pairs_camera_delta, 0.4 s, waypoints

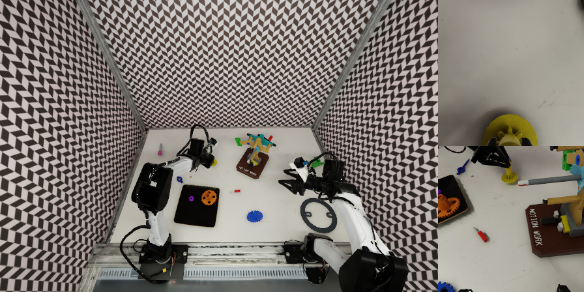R 280 133 766, -76 -10 65, 56 -60 57, 56. L -41 63 989, 45 0 89, 78 49 -39, 17. Camera 881, -2 -63 -78

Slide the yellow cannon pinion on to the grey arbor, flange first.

R: position x=-28 y=-18 z=+51 rotation rx=+11.2 ry=+13.5 rz=-8.3 | L: position x=+32 y=+2 z=-38 rotation rx=+14.8 ry=+8.9 rz=+13.2 grip=-17
